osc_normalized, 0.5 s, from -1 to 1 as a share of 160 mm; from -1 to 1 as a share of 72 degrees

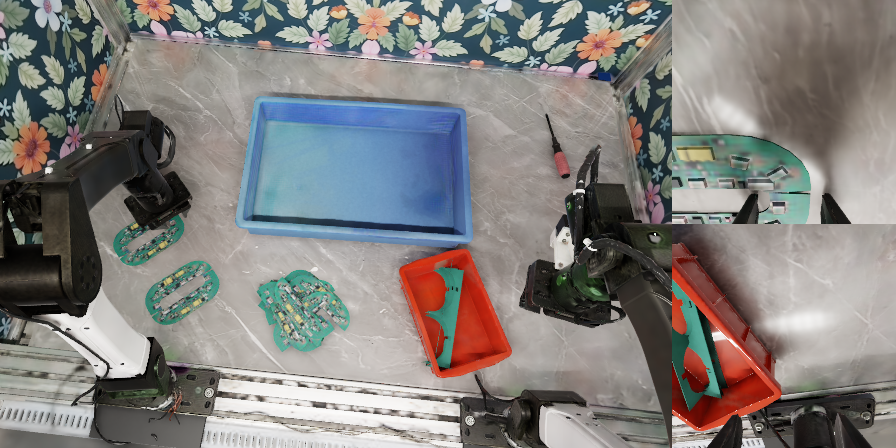R 169 -291 153, -1 0 -100, -17 -99 0, 49. L 306 352 13, -1 -1 -100, 68 -73 0, 35. Camera -10 16 824, 38 2 -92, 10 -99 2

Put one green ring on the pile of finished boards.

[0.000, 0.000, 0.000, 0.000, 0.000, 0.000, -0.05, -0.245, -0.104, 0.171, -0.004, 0.003, -0.071, -0.02]
